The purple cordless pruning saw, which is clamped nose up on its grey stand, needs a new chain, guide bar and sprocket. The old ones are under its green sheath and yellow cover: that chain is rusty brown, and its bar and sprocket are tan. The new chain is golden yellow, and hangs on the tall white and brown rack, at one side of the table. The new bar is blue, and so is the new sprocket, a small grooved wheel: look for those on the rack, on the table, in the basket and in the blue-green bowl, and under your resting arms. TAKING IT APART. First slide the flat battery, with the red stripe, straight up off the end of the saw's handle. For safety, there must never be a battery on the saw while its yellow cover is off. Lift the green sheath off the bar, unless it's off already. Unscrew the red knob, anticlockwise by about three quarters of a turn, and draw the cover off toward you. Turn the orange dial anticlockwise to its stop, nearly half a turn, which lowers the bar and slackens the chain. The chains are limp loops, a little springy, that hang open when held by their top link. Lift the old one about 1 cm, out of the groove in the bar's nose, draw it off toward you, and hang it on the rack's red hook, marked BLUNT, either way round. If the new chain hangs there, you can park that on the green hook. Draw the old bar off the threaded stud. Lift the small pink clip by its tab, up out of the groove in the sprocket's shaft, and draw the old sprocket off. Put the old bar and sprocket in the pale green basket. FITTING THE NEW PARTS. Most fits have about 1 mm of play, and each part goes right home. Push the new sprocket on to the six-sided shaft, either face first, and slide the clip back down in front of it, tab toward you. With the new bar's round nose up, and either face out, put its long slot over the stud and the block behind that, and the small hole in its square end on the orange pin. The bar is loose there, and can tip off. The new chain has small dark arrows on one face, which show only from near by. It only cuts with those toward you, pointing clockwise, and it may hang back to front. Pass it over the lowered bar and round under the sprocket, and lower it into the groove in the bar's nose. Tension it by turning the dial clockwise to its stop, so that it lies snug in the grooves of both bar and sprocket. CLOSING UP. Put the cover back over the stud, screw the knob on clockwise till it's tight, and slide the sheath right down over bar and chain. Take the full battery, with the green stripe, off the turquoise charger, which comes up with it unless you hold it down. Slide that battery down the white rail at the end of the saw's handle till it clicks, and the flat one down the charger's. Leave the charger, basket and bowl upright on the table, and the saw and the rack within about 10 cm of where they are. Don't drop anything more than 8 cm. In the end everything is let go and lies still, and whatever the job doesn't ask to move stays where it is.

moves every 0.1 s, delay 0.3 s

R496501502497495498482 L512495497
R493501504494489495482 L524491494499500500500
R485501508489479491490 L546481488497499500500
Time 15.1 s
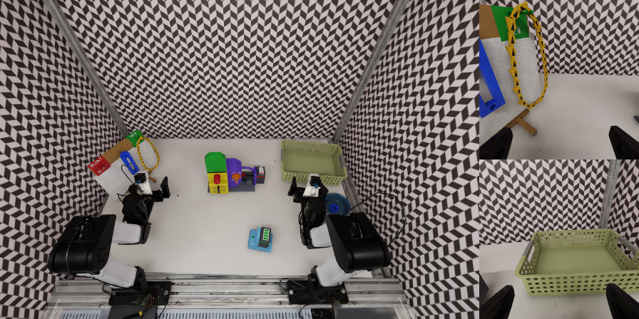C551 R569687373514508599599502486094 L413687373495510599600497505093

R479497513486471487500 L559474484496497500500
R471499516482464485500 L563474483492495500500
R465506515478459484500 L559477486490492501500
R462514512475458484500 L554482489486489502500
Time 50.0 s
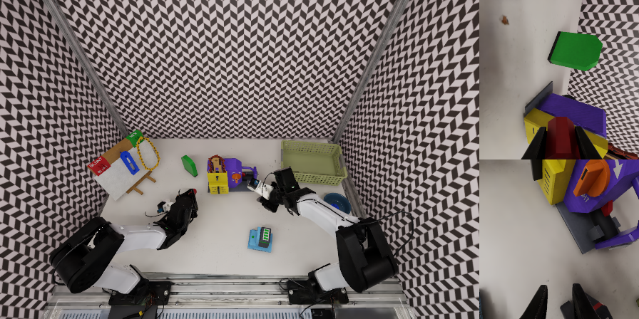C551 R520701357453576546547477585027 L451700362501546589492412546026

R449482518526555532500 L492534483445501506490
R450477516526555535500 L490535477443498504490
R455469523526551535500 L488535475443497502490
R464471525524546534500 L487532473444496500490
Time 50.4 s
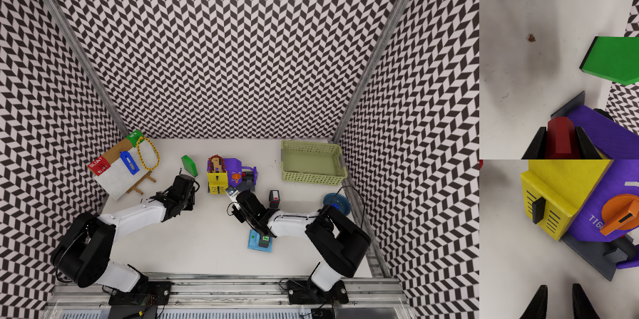C551 R497708357467561572576472558027 L449703367500579562502438579026

R488474521518535525500 L489534472456497499490
R504478514513524517500 L491535470468498499490
R512480505509515510500 L495525472479500500490
R508483503507510507500 L497514482487500500490
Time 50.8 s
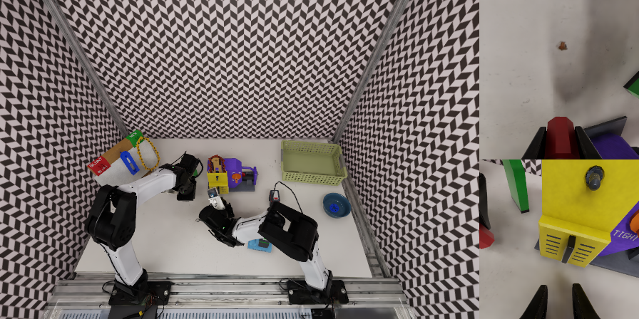C551 R477708361487542590597486520027 L448710369498598520499480598026

R505484502506507506500 L498509490492500500490
R504485502506506505500 L498507493494500500490
R502486501505504505500 L498507494494500500490
R500487501504503504500 L498507494494500500490
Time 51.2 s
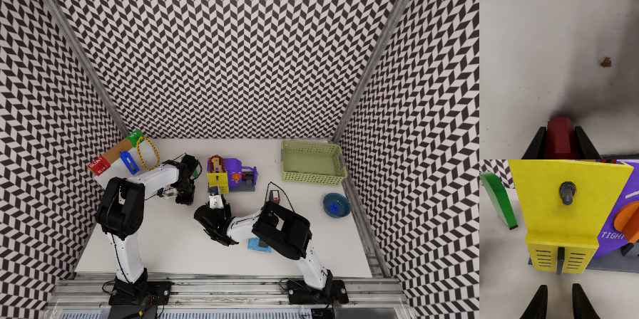C551 R478707363496538593599493507027 L446716364498600502497498600026

R498490500503501503500 L499506495495501500490
R498492500502500502500 L499504498497501500490
R498493501 L500502499
R499495501 L500502499
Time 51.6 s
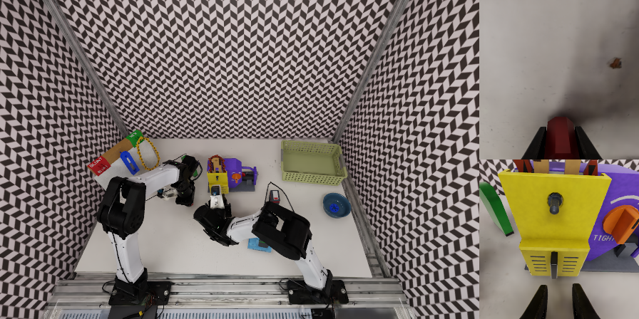C551 R480705364499534594600495503027 L446717362498600499497501600026

R499496500 L500502499
R500497500 L499502499
R500497500 L499502499
L499502499
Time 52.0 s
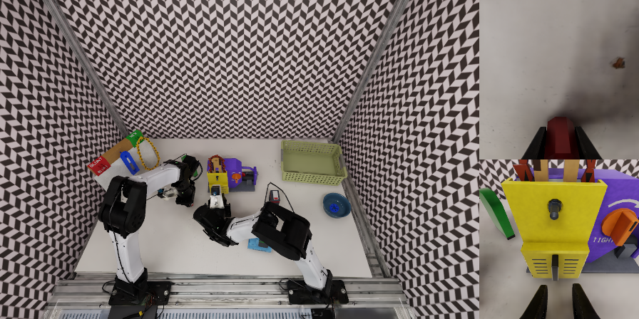C551 R479704364499533594600497502027 L446717362498600498498502600026

L499502499
R500502500 L499502499
R500503500 L499502499
R500503500 L499502499
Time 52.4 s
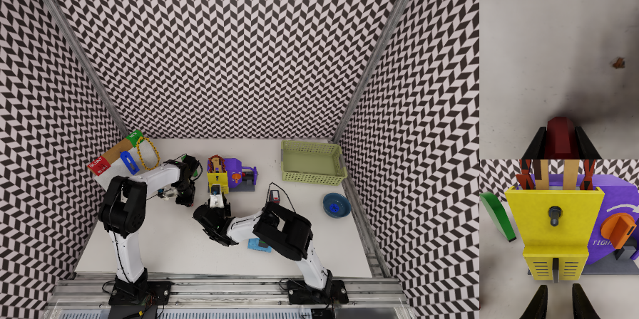C551 R479703364499532595600497502027 L446717362498600498498502600026

R500503500 L500502499
R500503500
R500503500 L500502499
R500503500
R500502500
R500502500
R501502500
R501502500 L500502499500500500519
R501502500 L500502499500500500519
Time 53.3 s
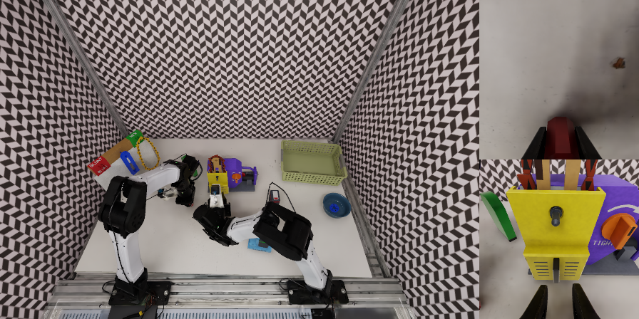C551 R479703364498532595600497503027 L446717362498600497498503600026

R501502500 L500501499500500500514
L500495503
R501502500 L501494503
R501502500 L500494503
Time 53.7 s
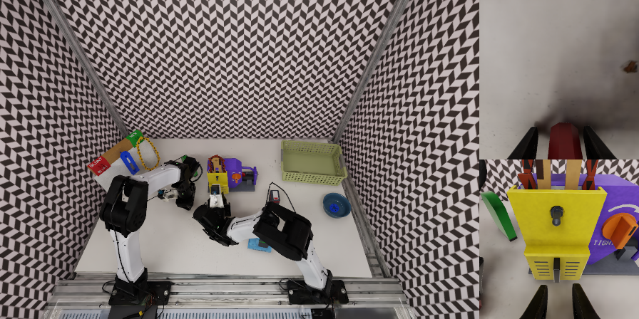C551 R479703364498533595600497503027 L446719361498600495498505600043

R501502500 L500484503
R501502500 L500475503
R501502500 L501465503
L501456504
L501463503
L500474500
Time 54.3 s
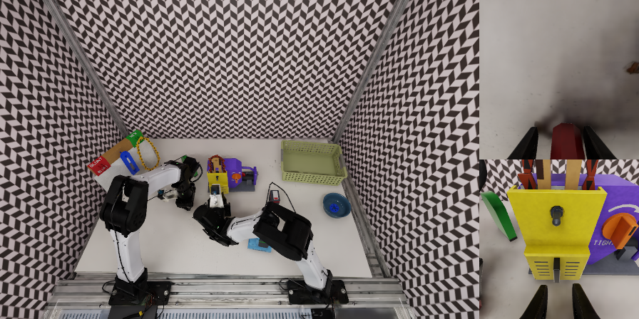C551 R479703364498533595600497503027 L446718361498600494498506600043

L499485497
L499489498
L500490500
L500490501
